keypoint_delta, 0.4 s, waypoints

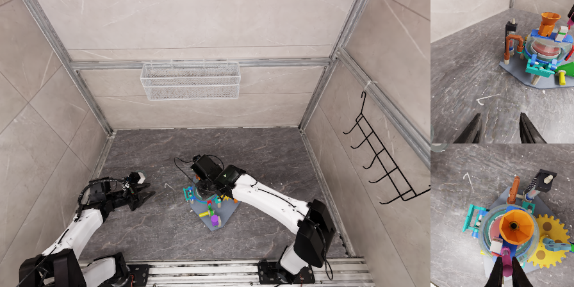R -41 716 377, -27 87 42, 84 0 54, 12. L -276 759 383, 73 43 54, 60 -1 -80, 39. Camera 896, -1 77 64, 100 1 0

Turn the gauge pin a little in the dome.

R500492506509502499488503488 L500500500503500496497500504
